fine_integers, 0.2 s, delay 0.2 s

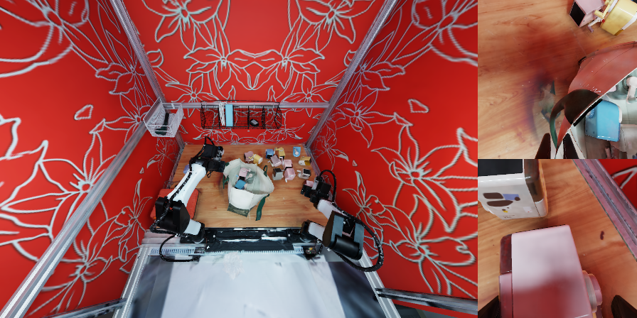R 268 -420 40, 66 -27 -70, -38 -93 0, 91. L 353 181 198, 50 -29 -81, -32 -94 14, 10. Camera -149 80 879, 64 -1 -77, -1 -100 1
26818,-41971,4030,27187,-5272,11306,9061,35344,18081,19811,27634,-4012,8264,1000

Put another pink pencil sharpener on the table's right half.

27132,-42033,4715,26968,-5414,11789,9160,35526,18208,19885,27674,-3957,8390,0
